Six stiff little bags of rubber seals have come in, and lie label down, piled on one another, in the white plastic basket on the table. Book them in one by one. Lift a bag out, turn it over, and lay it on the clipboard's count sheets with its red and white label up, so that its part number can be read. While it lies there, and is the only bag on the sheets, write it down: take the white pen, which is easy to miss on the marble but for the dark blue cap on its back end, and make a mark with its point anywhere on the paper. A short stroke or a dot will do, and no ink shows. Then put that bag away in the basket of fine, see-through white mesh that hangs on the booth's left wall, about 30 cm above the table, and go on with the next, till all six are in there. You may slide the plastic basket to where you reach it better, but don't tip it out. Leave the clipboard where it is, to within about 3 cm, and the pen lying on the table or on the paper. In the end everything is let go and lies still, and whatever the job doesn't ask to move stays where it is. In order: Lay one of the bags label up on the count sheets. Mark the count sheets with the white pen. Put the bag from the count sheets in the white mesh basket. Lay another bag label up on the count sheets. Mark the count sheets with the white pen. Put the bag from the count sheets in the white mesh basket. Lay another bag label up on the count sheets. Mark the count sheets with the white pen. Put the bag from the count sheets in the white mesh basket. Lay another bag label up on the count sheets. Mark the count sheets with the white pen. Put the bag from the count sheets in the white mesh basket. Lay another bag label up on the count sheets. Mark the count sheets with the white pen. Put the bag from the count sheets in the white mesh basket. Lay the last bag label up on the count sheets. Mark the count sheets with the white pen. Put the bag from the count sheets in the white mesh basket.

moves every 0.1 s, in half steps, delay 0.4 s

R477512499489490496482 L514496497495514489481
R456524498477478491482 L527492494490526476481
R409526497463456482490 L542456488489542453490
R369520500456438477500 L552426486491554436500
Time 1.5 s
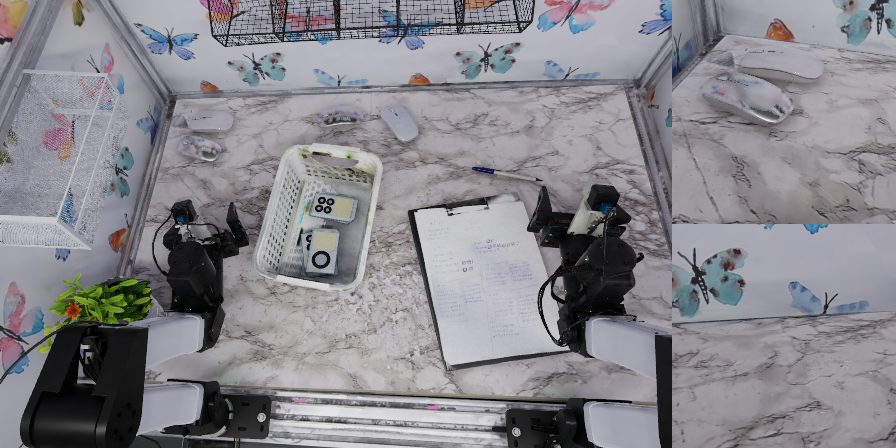C565 R582675343516514598599500484094 L415682345480524595598498521095

R336514501449422473500 L574408483494562423500
R325524498439416469500 L597412477493570417500
R323536490435412466500 L621428465491576416500
R323542482432412465500 L627422462493574415500
R329550472430410463500 L626406458499574416500
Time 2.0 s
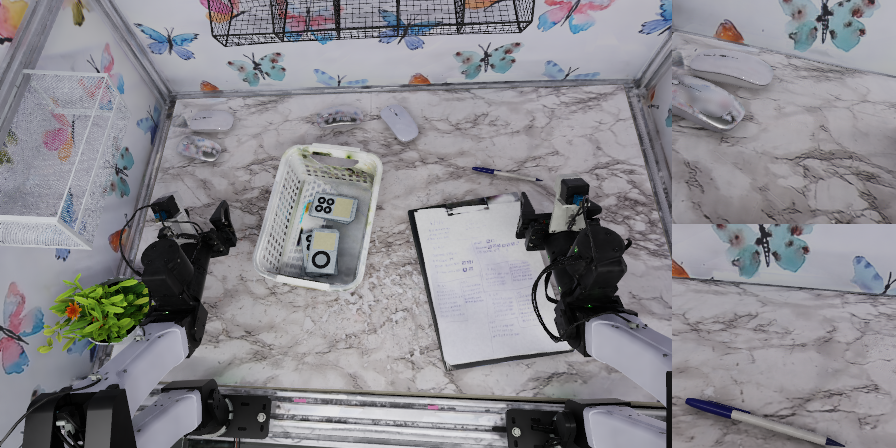C565 R571676343502525597600493500076 L417675344496526596598483509076

R332550465428410463500 L622386459505572417500
R341538463430412465500 L621376457510570420500
R349528459433414466500 L621378455512570421500
R365520458439422469500 L605398457511562432500
R381514456444430472500 L587416459509552442500
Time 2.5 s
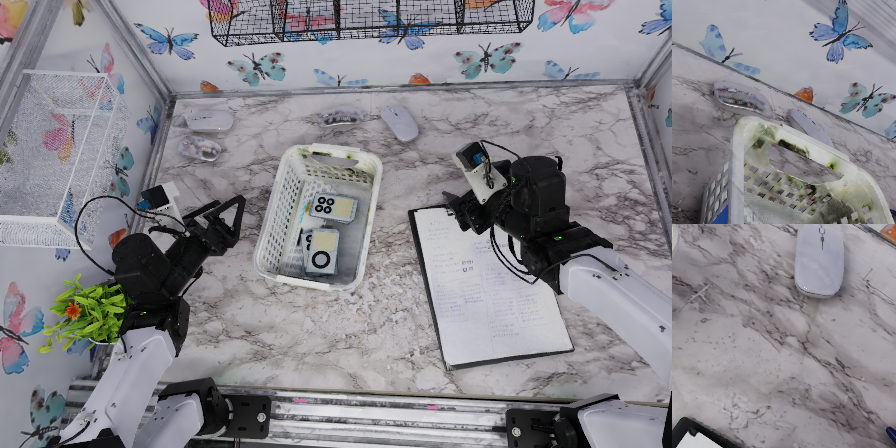C565 R535672349461554575582483555076 L434662339544518588575438476076

R408504458456444477500 L556440466508534463500
R430496463465456483500 L533454474509520477500
R461488466477470491500 L514466482508510490500
R478482474487480497500 L507482488505506495500
R494494473487488497500 L504490493503504497500
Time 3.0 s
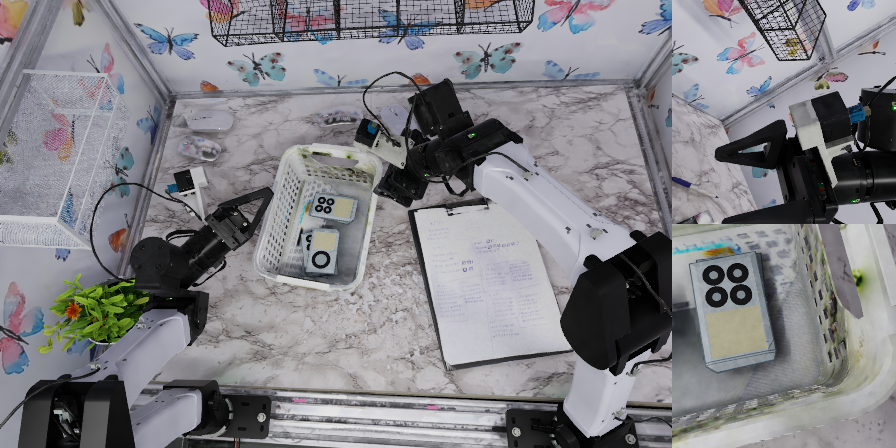C565 R499671354447580529538493592076 L457647334577488563522413456076

R496504476487492499500 L504492493
R496516476487494497500 L505494495
R496522476487494497500 L505496495
R495520481487494499500 L503498497
R494518481489496498500
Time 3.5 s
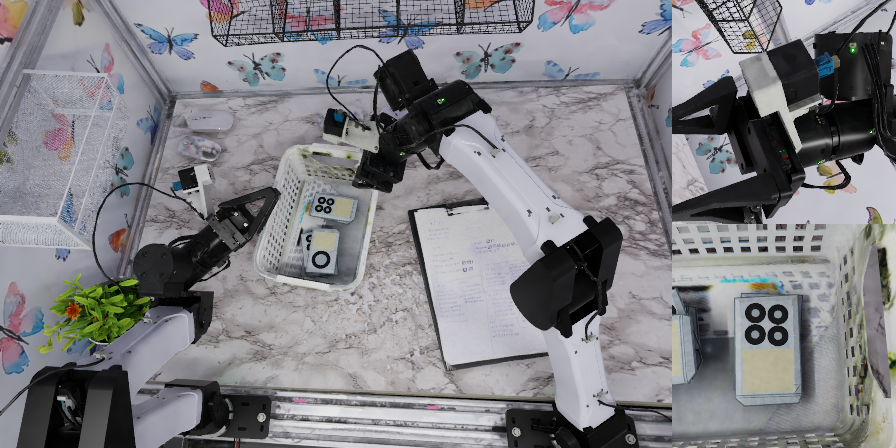C565 R491665355446582518525495597076 L459643332579481559514413453076

R494514485492496500500
R495506489494498501500
R499500494
hold
hold
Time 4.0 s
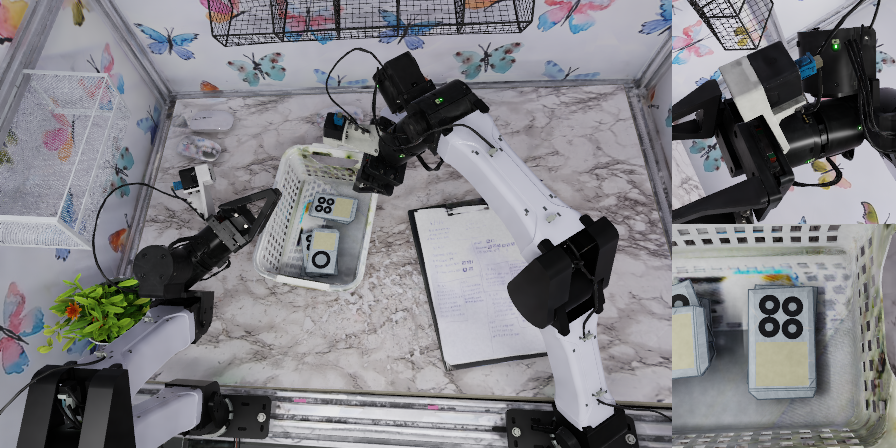C565 R491666353447583515523498597076 L460642331580480557513414451076

hold
hold
R488518511
R476536520504502501500
R448580531
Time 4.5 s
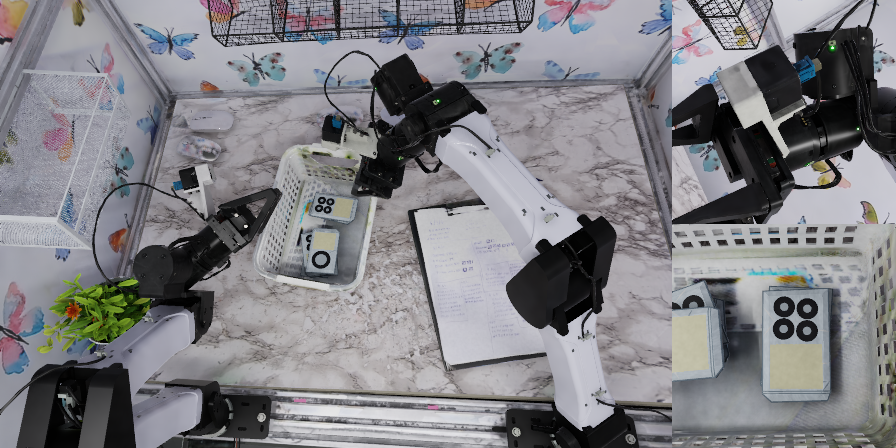C565 R490667351446583512522500598076 L460642331580480557513414451076

R422618535504502501500
R406644536
R404654537501504498500
R424628536506504499500
R439590539511506502500
R461546536515506505500
R474522537516506507500
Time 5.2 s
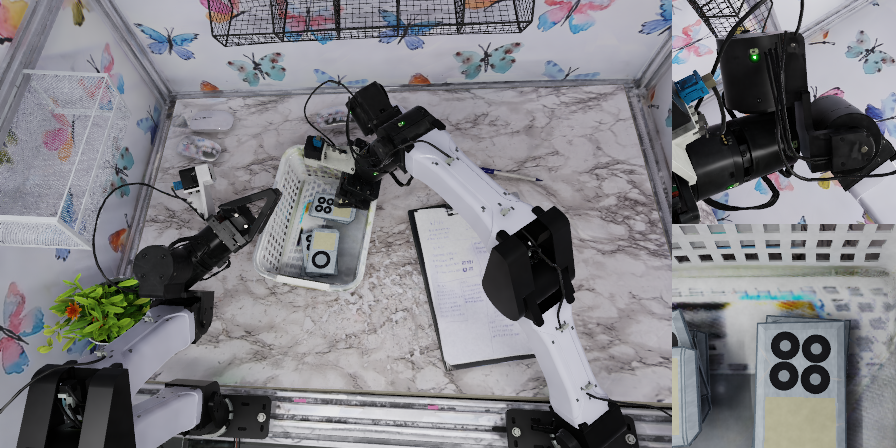C565 R480683354445583510520502598076 L460642331580480557513414451076

R483512531514506505500
R490522521509506502500
R496528511506504499500
R499528506503504497500
R500522508503504497500
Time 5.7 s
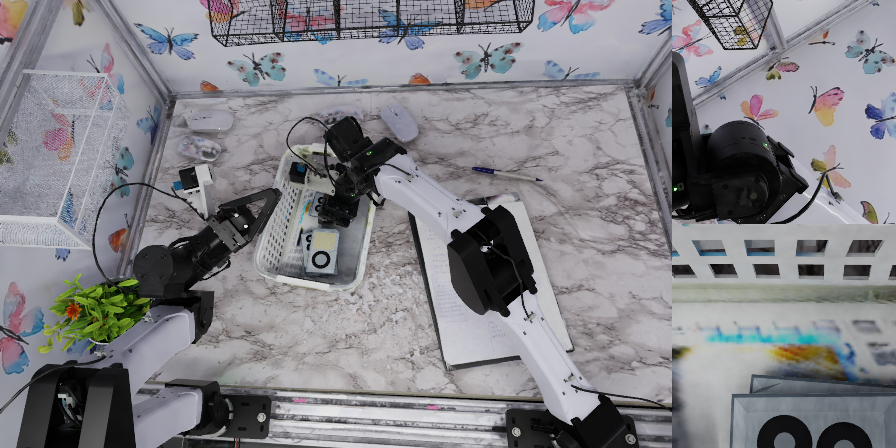C565 R469705356446584508519503598076 L460642331580480557513414451076

R498516509503504497500
R500516508503504497500
R499514506503504495500
R500512508503504497500
R499512506
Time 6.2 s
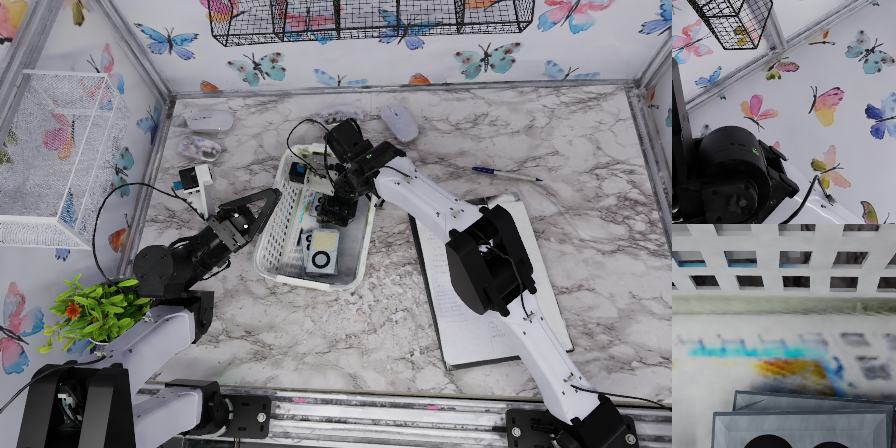C565 R468707357445583510520502598076 L460642331580480557513414451076

R499506504
R500504502
hold
hold
hold
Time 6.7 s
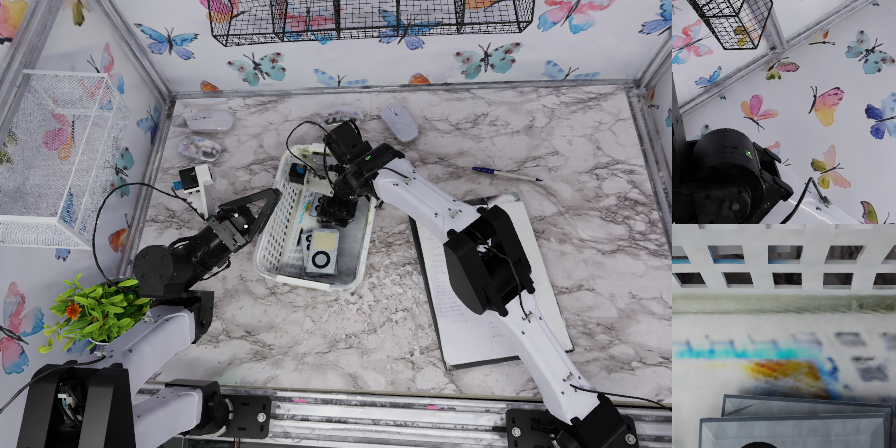C565 R468708358446583511521501598076 L460642331580480557513414451076

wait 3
R500496500
R500496500
R500496500
R500496500
R500496500
R500496500
R500496500
R500496500
R500496500
hold
R500496500
R500496500500500500469 L500500500500500500510
R500496500500500500469 L500500500500500500510
R500496500500500500485 L500500500500500500506
R500498500500500500489
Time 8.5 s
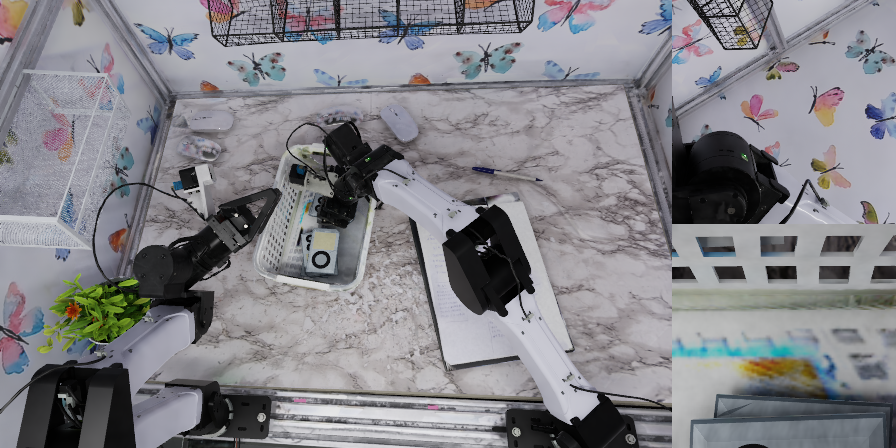C565 R469709358446584512522500598076 L460642331580480557513414451076

R501496496498500499489
R504494493497500497489
R506466490495500497490
R509440486493500497490
R504382489494502510490
R494332493495504524490
R489292498489512550490
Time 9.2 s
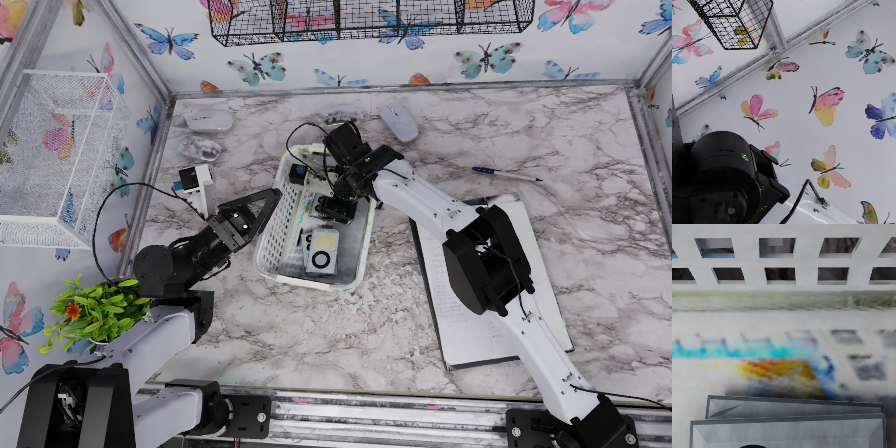C565 R468709358446584512522500598057 L460642331580480557513414451085

R486266503484518573490
R501280504474524590490
R508306506465526598490
R507336504462524599490
R503344503462522599490
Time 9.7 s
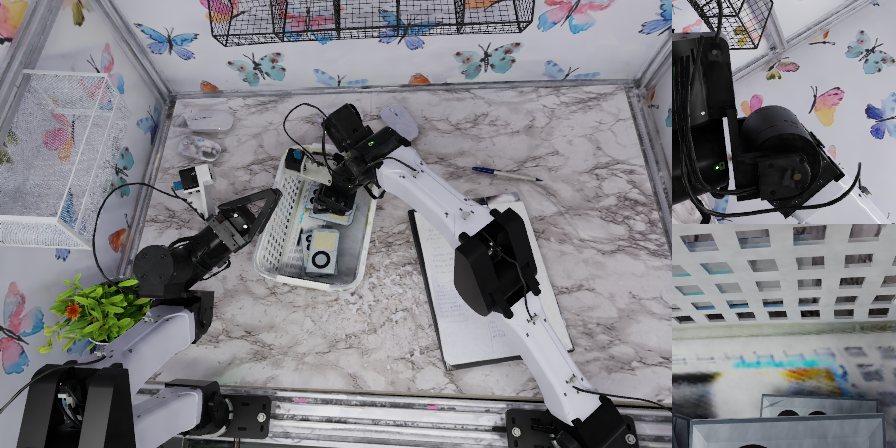C565 R468696355443582508523507597057 L460642331580480557513414451085

R502344500465522596490
R506332499471522595490
R512322499475524596490
R520318499477526596490
R529320499476528598490
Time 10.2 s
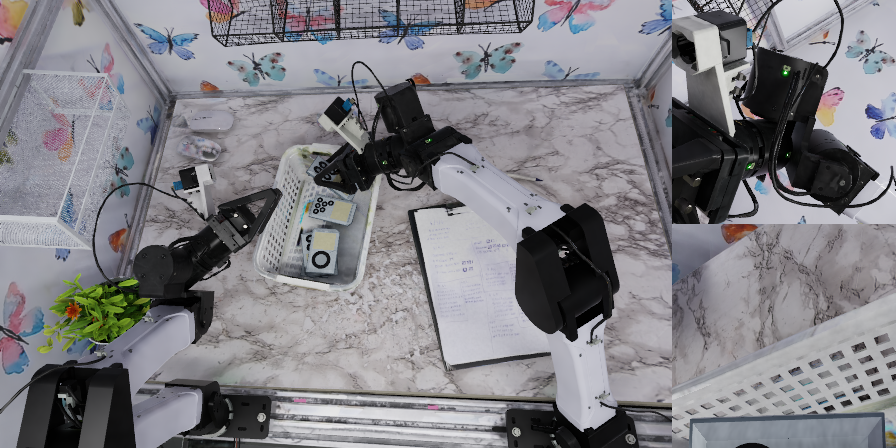C565 R473668354412547508531544584057 L460642331580480557513414451085

R536322498472530599490
R533336499477530587490
R529352493481528578490
R520380489492520555490
R516410490500514537490
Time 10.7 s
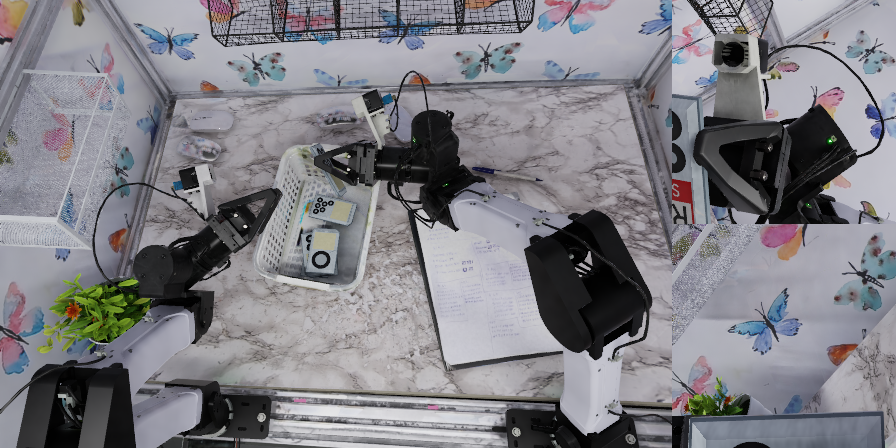C565 R474654352402505518515578561057 L460642331580480557513414451085

R518432496507510523490
R518446500508508517490
R516452498509508514490
R514456499509508512490
R514456499511508512490
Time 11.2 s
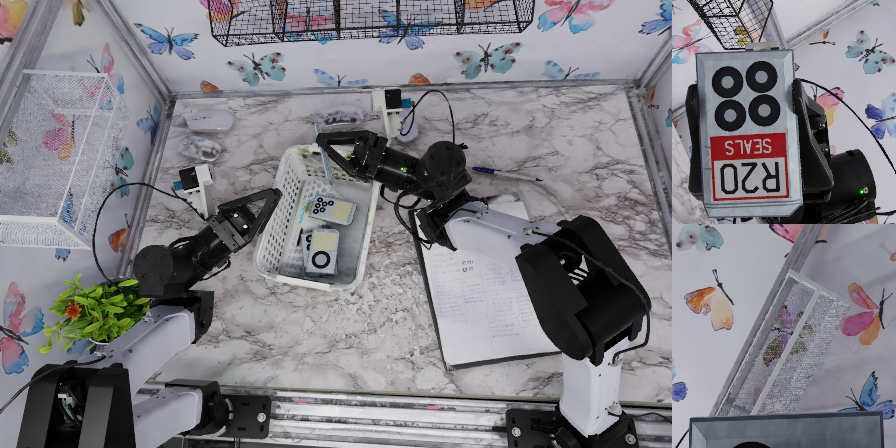C565 R476639352408476533493589545057 L460642331580480557513414451085

R514458497511508510490
R511462495510506508490
R509470496508504506490
R503484497505502505490
R500498500
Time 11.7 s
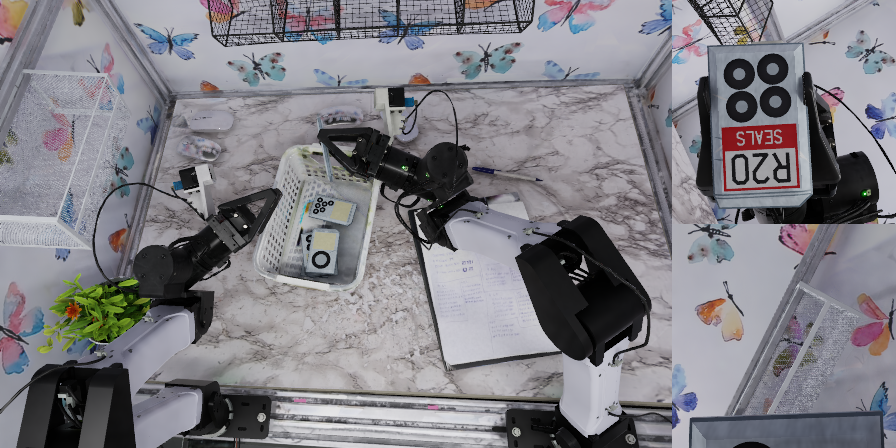C565 R477637353410474534491589545057 L460642331580480557513414451085

R499508502
R497510503
R497510503
R496510501
R497510503
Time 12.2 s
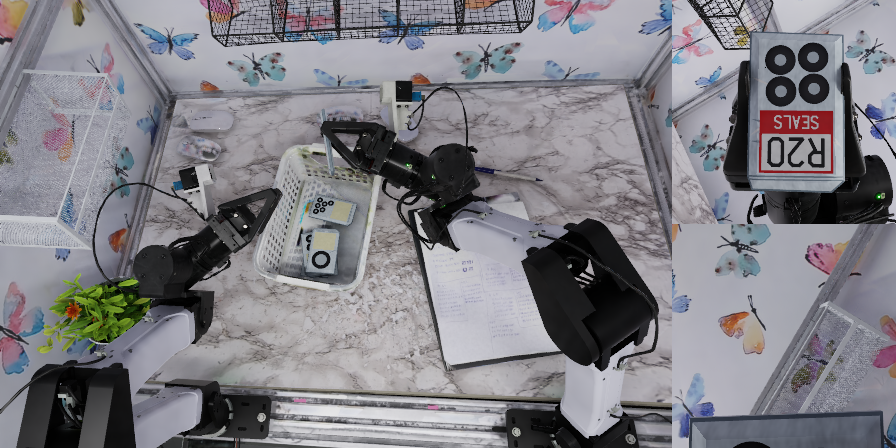C565 R478631352412468535488586550057 L460642331580480557513414451085

R497510503
R499510502
R497510503
R499510502
R499508502
R499508502
R499508502
R499508502
R498508500
R498508500
R498506500
R498504500
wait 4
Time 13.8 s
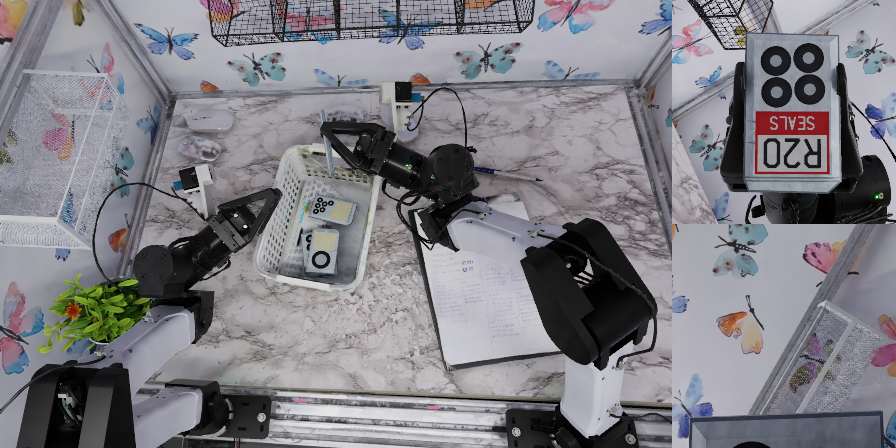C565 R478632352412468535488586549057 L460642331580480557513414451085

L514502515498496500500
L526506531496494501500
L559498552496494501500
L584484569499492502500
L590470567504494501500
L578466560506494501500
L550472548506492499500
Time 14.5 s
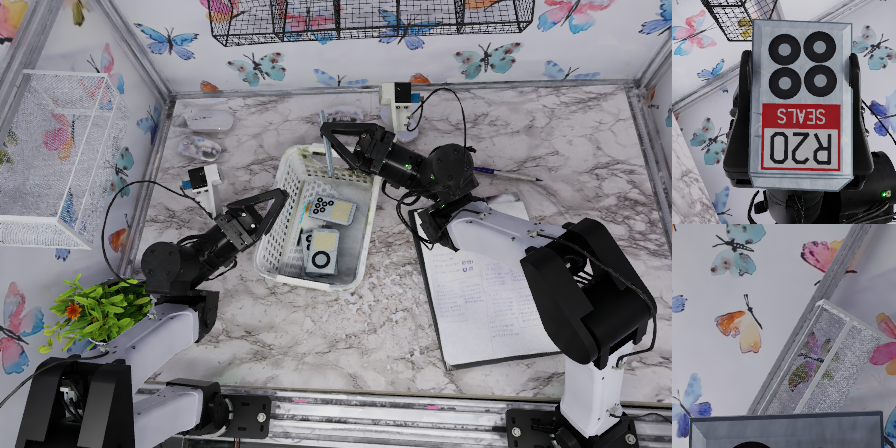C565 R478632352412469535489587549057 L464644333581482556512412454085

L532472533506494499500
L518474523506494499500
L510476516506496499500
L505480511506496499500
L502484510
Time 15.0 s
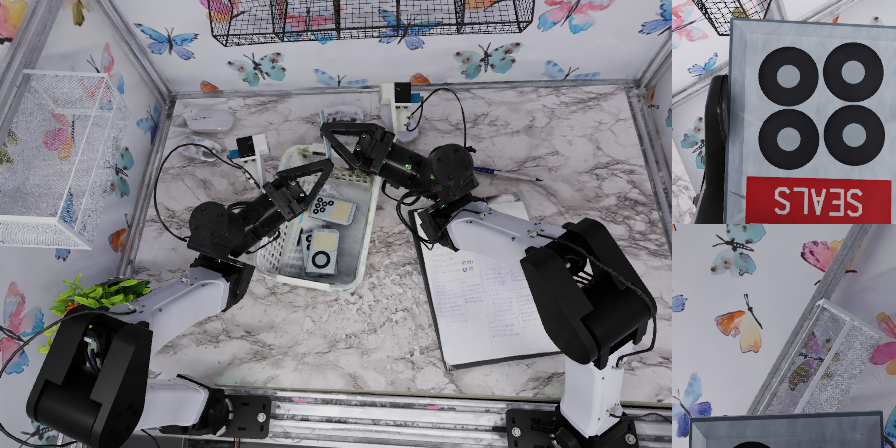C565 R478632352412469535489587549057 L480641342582483554512412454085

L500486508
L502484508
L502484508504498499460
L502484508503498497460
L499486506503498497479
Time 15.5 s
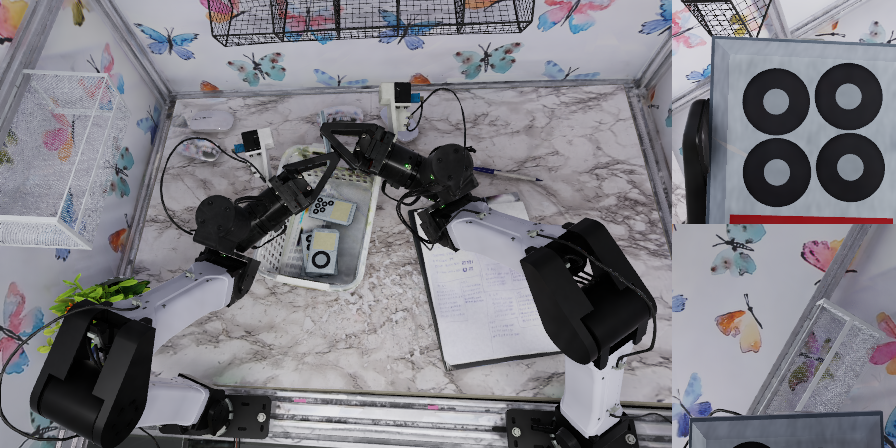C565 R478632352412469535489587549057 L483640344582482555512413453085

R500494498 L497492505502498500489
R499494496 L499492504502498500489
R500496498 L499494504501498498489
R499496496 L497494505
R499496496 L497494503
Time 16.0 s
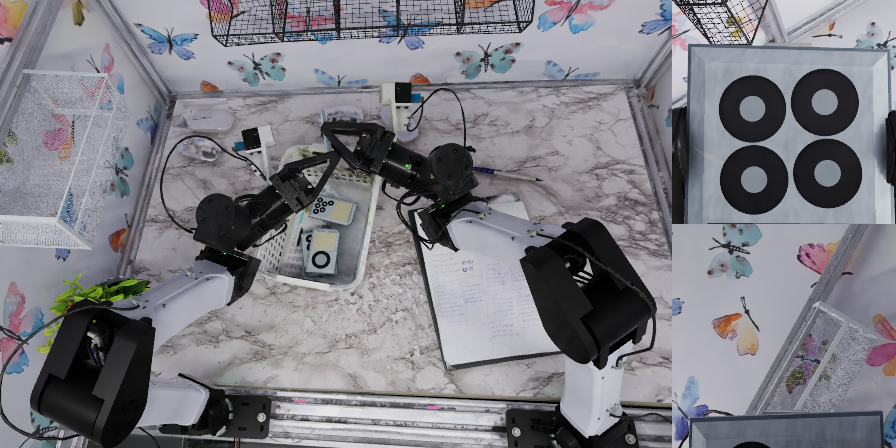C565 R478633353412469536489587548057 L483639344582481555512413452057

R499496496502498500519 L497494503
R499496496502498500519 L497494503
R499496496502500500514 L498496500
R502496501 L501498494
R505496505 L501502494
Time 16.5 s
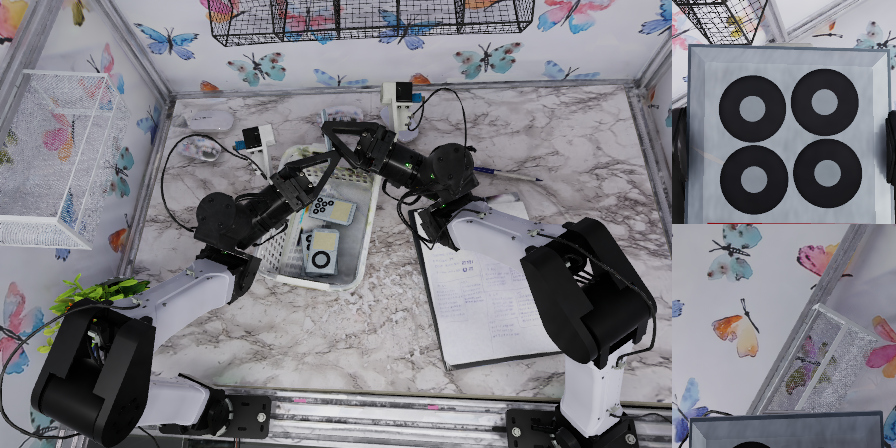C565 R478633353412469536489587548059 L483639344582481555512413452057

R507496504 L503502493
R519500494503498497500 L497508488499506504490
R533504482505494495500 L494512485500506508490
R566534476507488476500 L504528474502512526490
R599556477509484459500 L512544462504514544490
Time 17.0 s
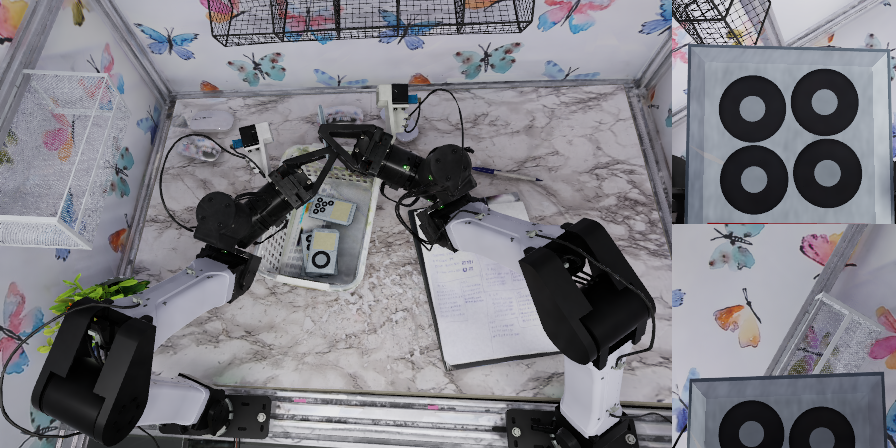C565 R477633351411469534489587549075 L483637345580480557512413452057

R625568489512482444461 L543570447514524567490
R631578496513476433461 L573596436519532582490
R614582494509474432479 L597632432520540594490
R600586489503474436500 L602656429521544600490
R585574484501476444500 L593672433520544604490
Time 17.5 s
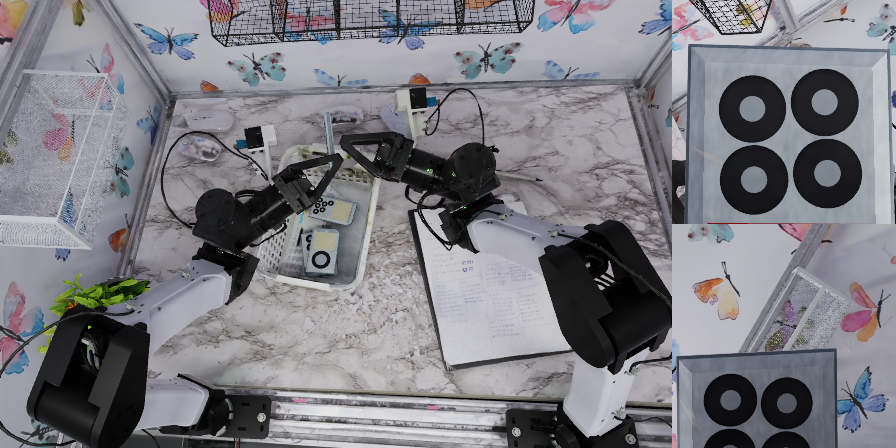C565 R485638350408477531495586550075 L484640343583486553517415451057

R578568476498476449500 L584686439519540608490
R578566472498476449500 L576686437520540610490
R583568470496476449500 L567680437522540610490
R597584475495474442500 L564670438525542605490
R611602476493474434500 L560662441525542605490
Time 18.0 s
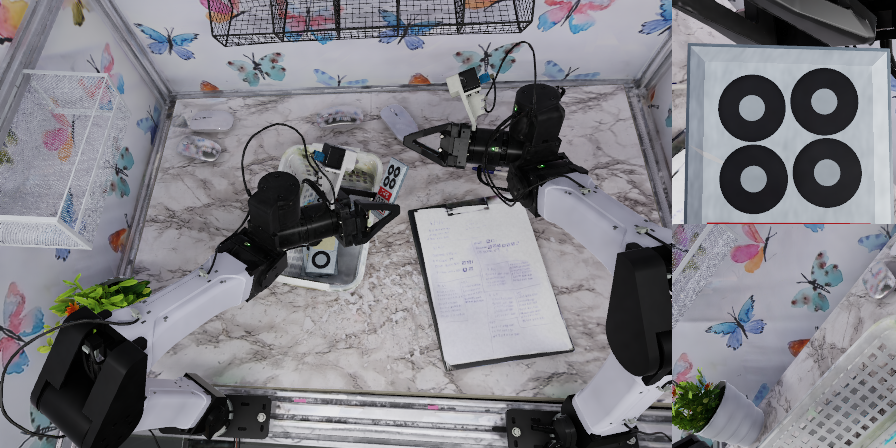C565 R512650357404514525526575560036 L505660331591529531542442430057

R635608481496472421500 L556642448523536589490
R652604483498470412500 L551622455522532575490
R663598485501470407500 L526596471516522552490
R664594482503472407500 L513576485512514532490
R659586487501474409500 L492560492505506519490
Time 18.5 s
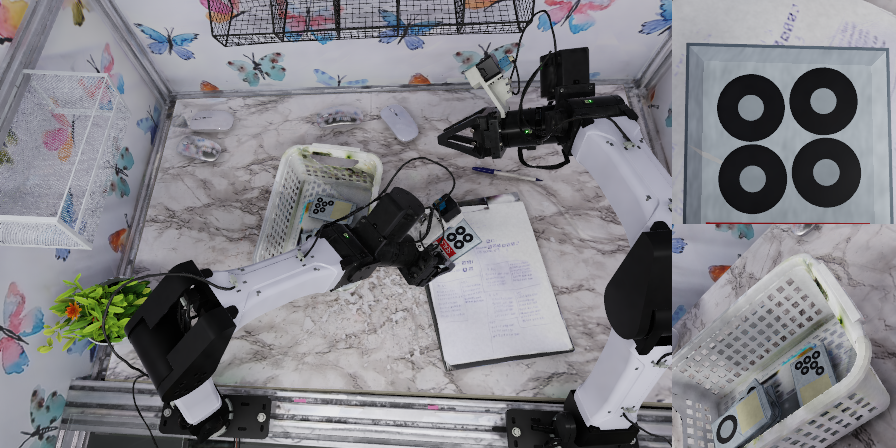C565 R528656361411542520543556571036 L528689319566574517543482412057

R655580497504478413500 L487548499503502512490
R624566496499484433500 L489540498500502508490
R596556488494490450500 L489540496499502506490
R556538485491494471500 L484546493498502509490
R528528481488496484500 L480550492496502509490
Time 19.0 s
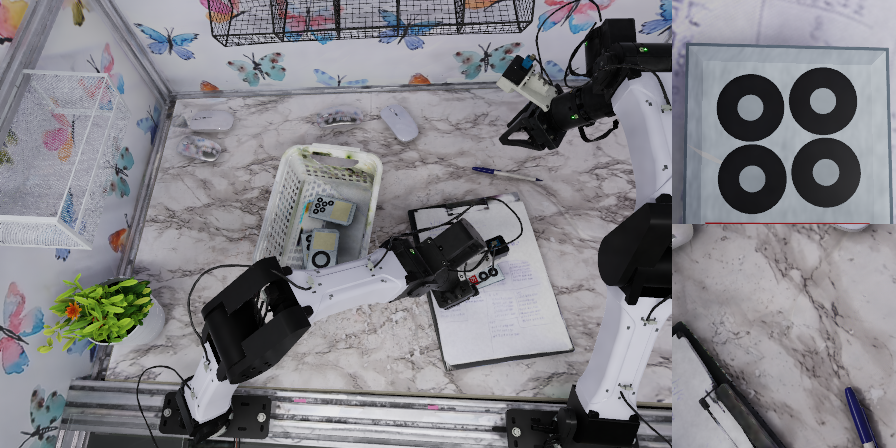C565 R559668370445580523555514582036 L537704314549586516533499406057

R514524480486498495500 L477546491496502511490
R508522480485500499500 L477540489496502511490
R504520481486502501500 L479534489496502511490
R503520479486502501500 L479530489496502509490
R502518481486502501500 L479530489496500509490
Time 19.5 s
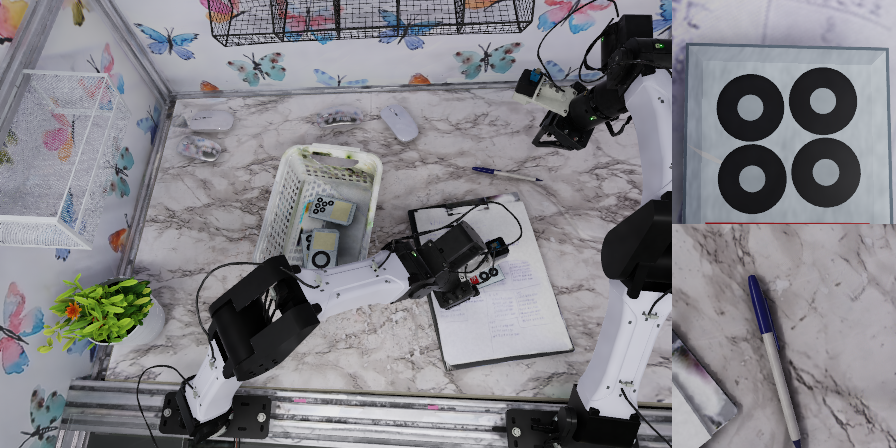C565 R573674371467591525551495586036 L538707315550585517533500406057

R503512485490502502500 L477530489496500511490
R502508489492502502500 L477530489496500511490
R501500494 L477528491494500512490
L477528491494500512490
L479526490494500512490
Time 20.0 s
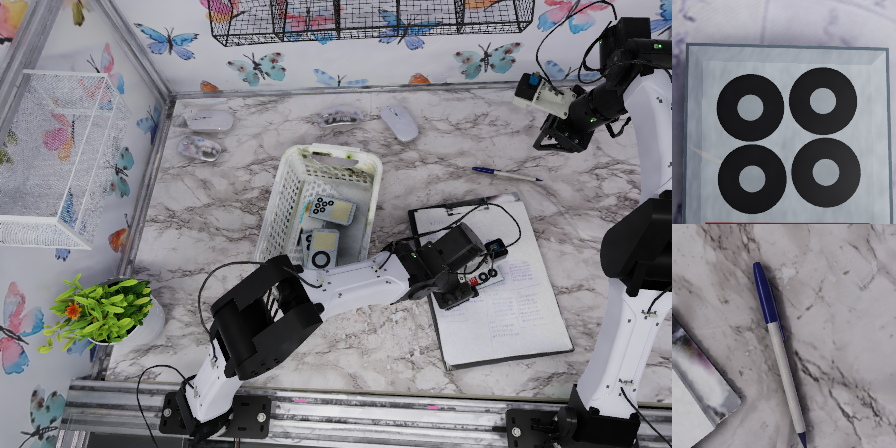C565 R573675370468592522551497586036 L538708315550585517533500406057

R499498502 L479526489494502512490
R499498502 L479526489494500510490
L479526489494500510490
R499498502 L481526488496502509490
L481526488494502510490
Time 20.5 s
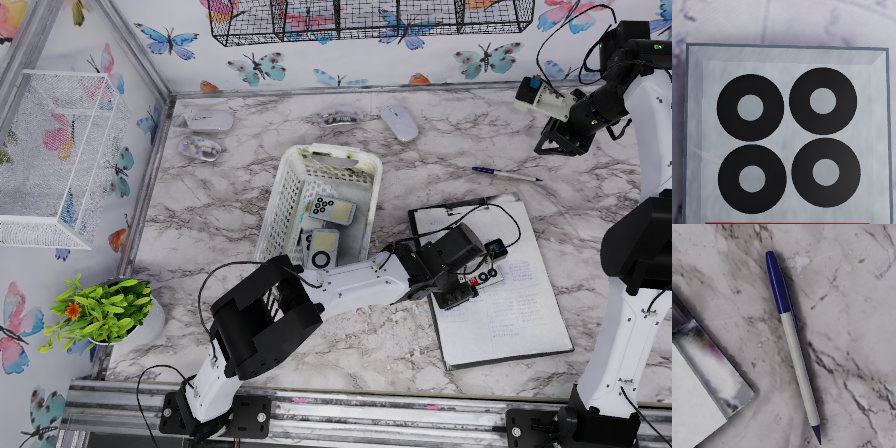C565 R574676369467593519551500586036 L538708315550585518533500406057

L481524488494500510490
L481526488494500510490
L481524488494502510490
R494520512506492501500 L481524490494500512529
R492540520509482502500 L481524488494500512529
R486590526510468506500 L485518489494502512520
R480630529508456508500 L490512484493504512500
R477654524504456509500 L488488482493504512500
R478654521504460509500 L484466483492504510500
R482612512506472507500 L464428476496504507500
R488574511510482506500 L446390472
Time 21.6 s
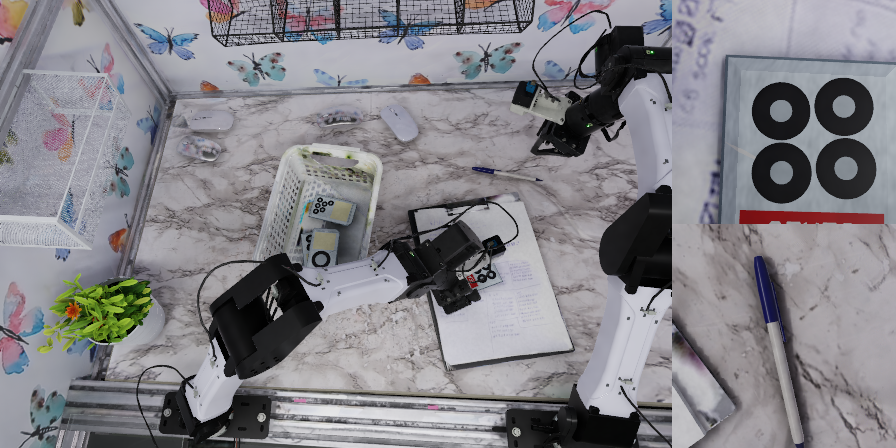C565 R574680371467592521547498588036 L538708317550584520535502406085

R491540506507490504500 L442378472
R490530502505494505500 L461368484505500486500
R491524496501496504500 L489392498508500482500
R489522490499496504500 L505422503506500482500
R491516490499496504500 L514442509507500484500
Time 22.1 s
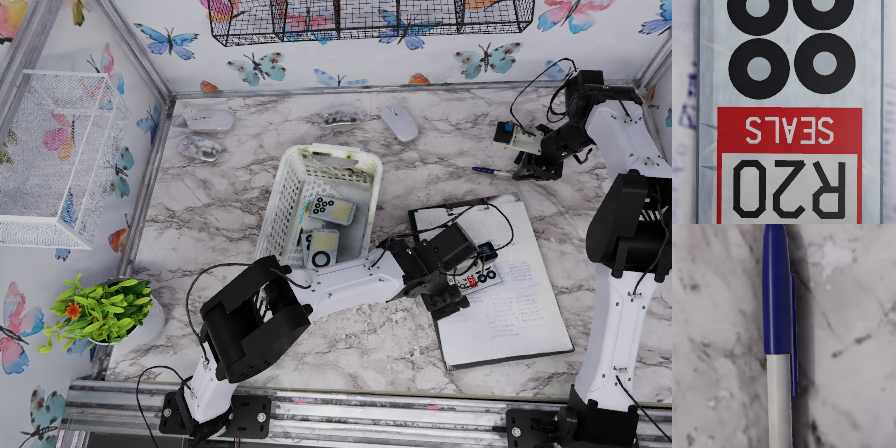C565 R572708373461591512529500596036 L529706312539591514533500406085

R492512492499496504500 L519444510506500482500
R492508492499496504500 L522442513508500482500
R490506492499496504500 L524440515508500482500
R490506492497496505500 L524442513508500482500
R492506492497496505500 L522448513506500482500
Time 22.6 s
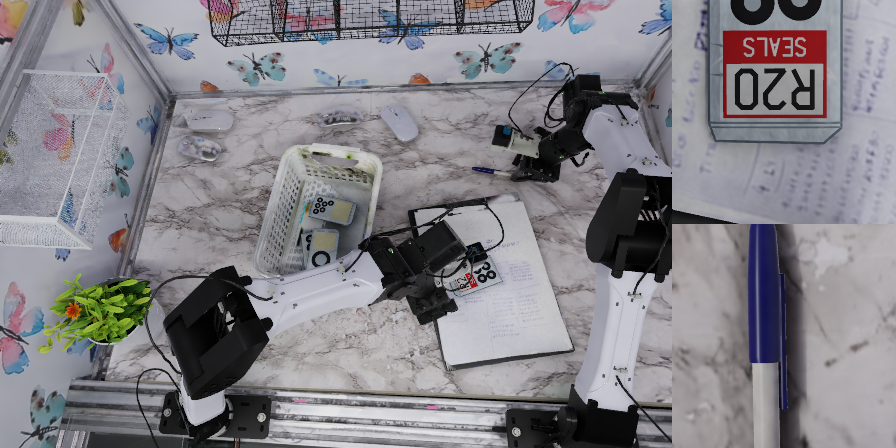C565 R572711374460591513529499596036 L523698309539591513533500405085

R494504493 L519462512505500486500
R496506493 L515480511502500491500
R498506492 L510492506
R498506492 L507498503
R501506494 L502504501
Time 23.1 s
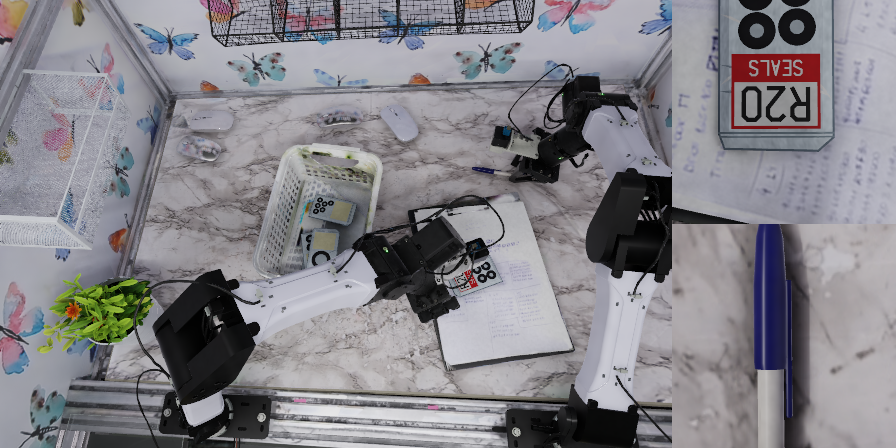C565 R571711374459590513528499596036 L524694309542589515532500405085

R499504496 L500504500
L500506500
L500506500
L500506500
L498506500
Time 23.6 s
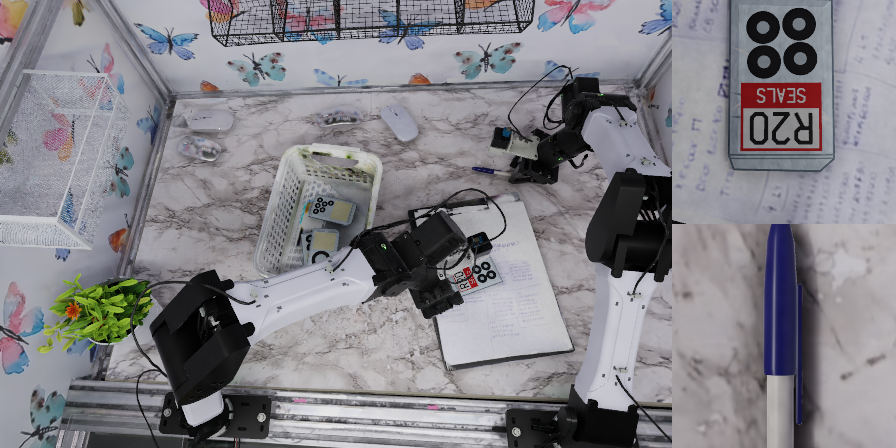C565 R570711373458590512527500596036 L526690310546587516532500405085

L498508500
L498506500
L498506500
L500506498
L500506498
L498506499
L500506498
L500506498
L498506500
L500504500
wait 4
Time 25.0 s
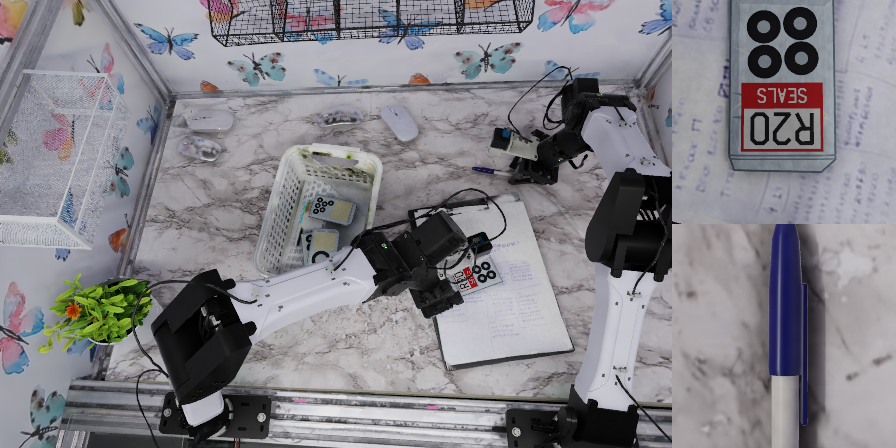C565 R570712373458590512527500596036 L526691310546587516532500405085

R502500500502500500488
R502502501502500500488
R500504498500500500469
R499504496500500498475
R500488498500500500492
R498470499502500501493
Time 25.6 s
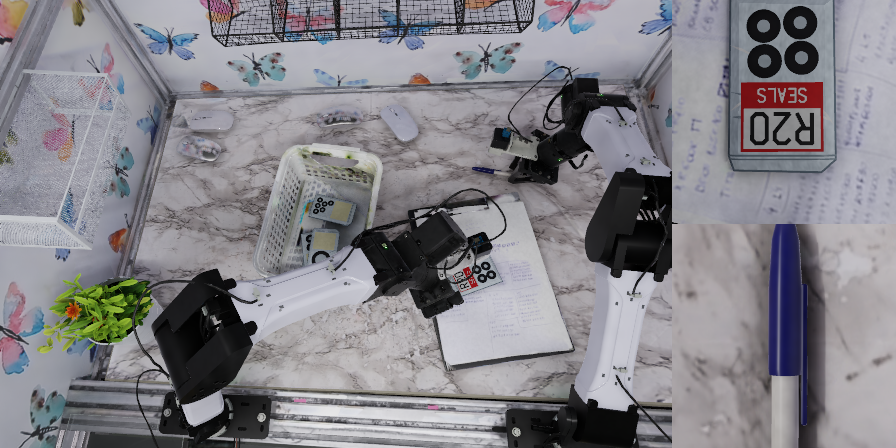C565 R570712373458590512527500596028 L526691310546587516532500405085

R490434500511502512493
R481398505520502522493
R462372495532504542493
R452354487545506559493
R446360472550510575493
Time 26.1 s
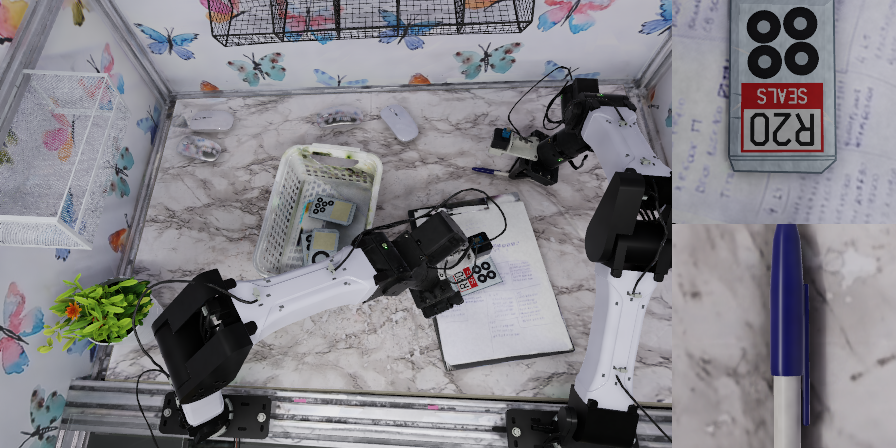C565 R570712373458590511527501596007 L526691310546587516532500405085

R444374472552510582493
R443392468550510583493
R445398468550508581493
R451410466545508572493
R458414471546506563493
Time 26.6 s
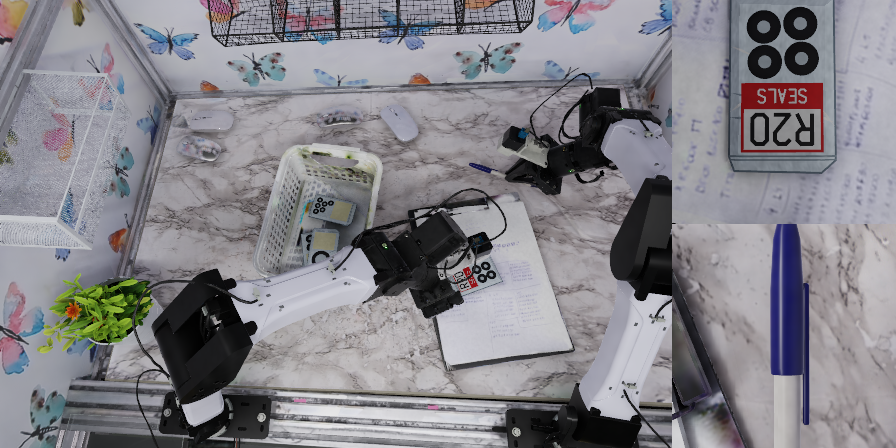C565 R564700365439577519530500595007 L526691310546587516532500405085

R474440484538504547493
R484466491532502532493
R495484503527500518493 L509508504501500498500
R499502504521500510493 L523514509503498495500
R501510506515498505493 L550538521506498488500
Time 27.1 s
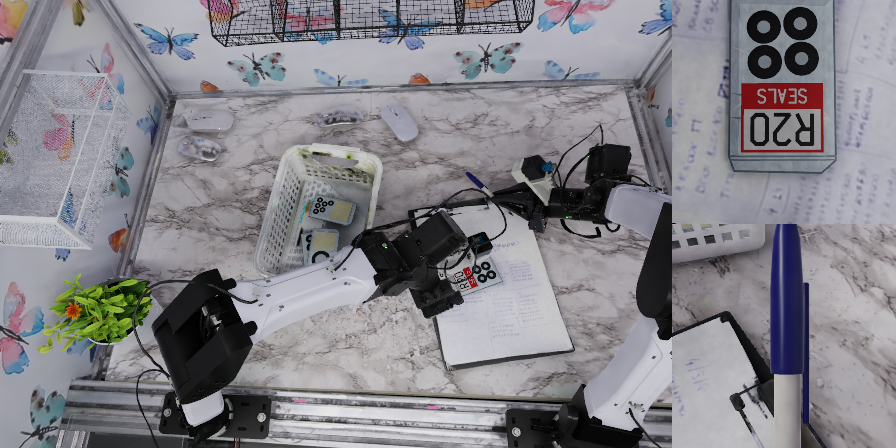C565 R553694350414536535540506592008 L526691310546587516532500405085

R502512501511498504493 L577554529509498484500
R502506500509498504493 L581566532508498482500
R502506500509498502493 L579564529508498482500
R507508494506500501493 L560542519507498484500
R510510491 L546522512505500486500
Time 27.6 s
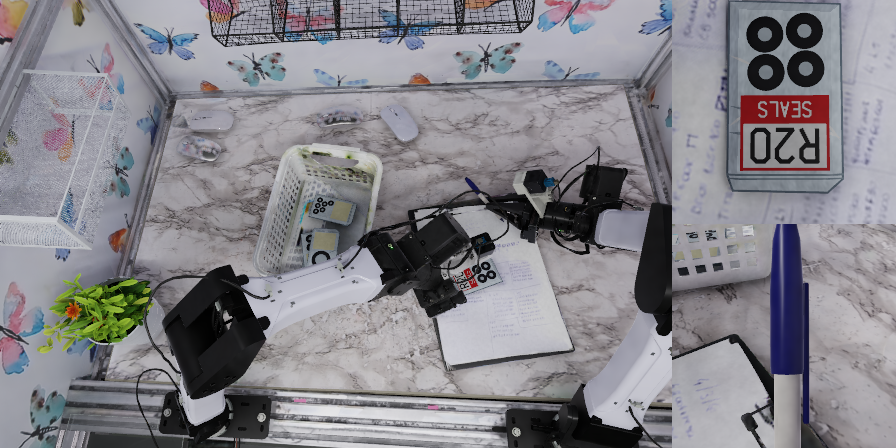C565 R551697349411526538541503591008 L529696312547587516532500405085

R516510490 L532504505506500488500
R520510489 L520512499503500495500
R519510492 L514510497
R513508495 L509510496
R510510498 L504510493
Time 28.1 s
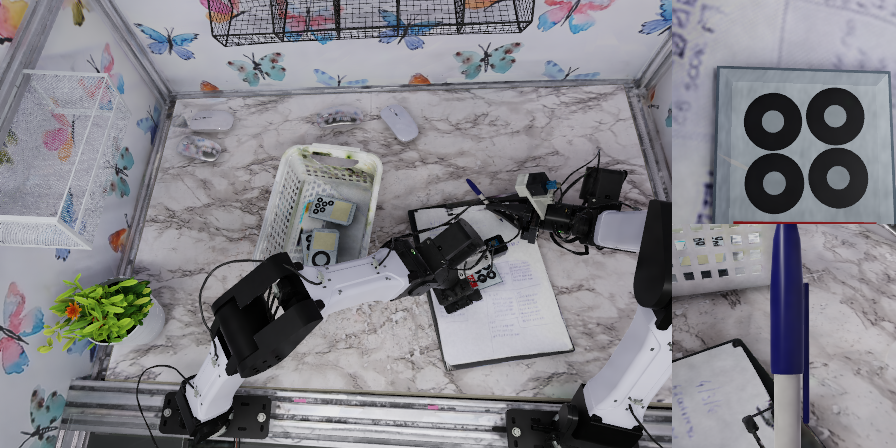C565 R551697349410522538539501592008 L539708317551584518533500406085

R508510500 L503510493
R508510500 L503510493
R508510500 L499510494
R508508500 L497508495
R508508500 L493510496
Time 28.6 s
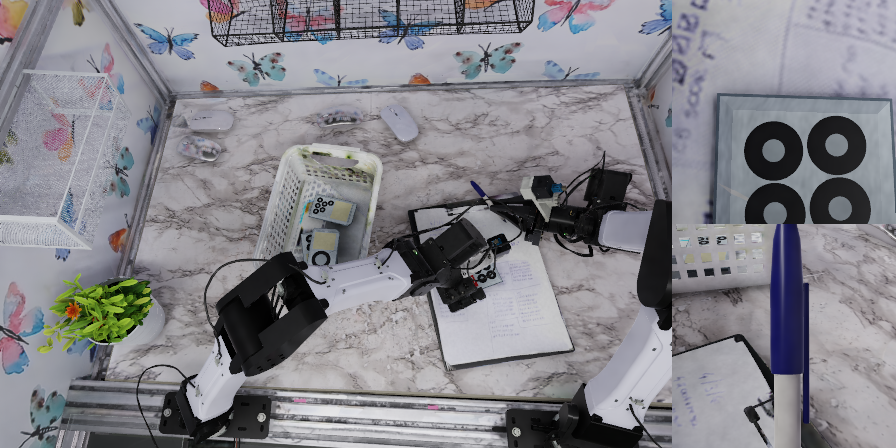C565 R553697348410521538539500592008 L541708317553583519533500405085

R506508501 L493508497
R504508501 L493508497
R502508501 L493508497
R502508500 L493508497
R502506501 L493508497
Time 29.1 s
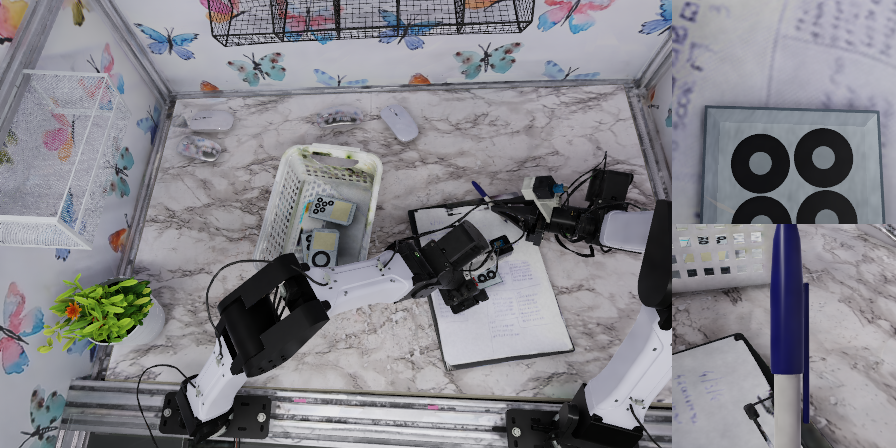C565 R554697348410521538539500592008 L542708317554582519533500405085

R502506500 L493508497
R502506500 L493508497
R502506500 L493508497499500502461
R502506500 L493508497499500502461
R502506501 L491508498499500502479
R502506500 L491508498497500505489
R502506500 L491508498497500505489
R502506500 L491508498497500505489
